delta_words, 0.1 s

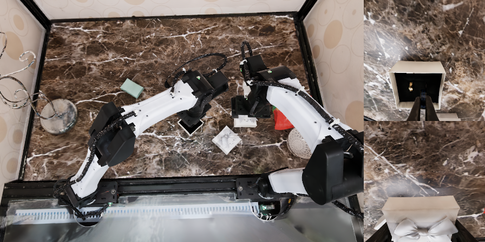R 211 718 249, 0 100 -1, 100 0 -1, 75. L 29 752 246, -2 100 -2, 73 3 68, 7. Camera 811, -1 95 30, 100 1 0

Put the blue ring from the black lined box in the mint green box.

R right 0 tipaway 0 close 3 L up 10 tipaway 1 tipright 1 close 4
